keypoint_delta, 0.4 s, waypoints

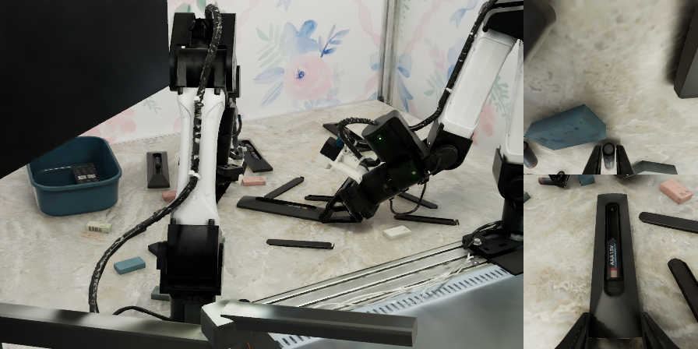R 132 623 1259, -74 62 27, 34 0 94, 43. L -95 621 1256, -14 96 -24, 88 1 -47, 9. Camera 639, 1 40 92, 100 -1 0

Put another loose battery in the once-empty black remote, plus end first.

R500500500504500511496500489 L502472502499501507514501495
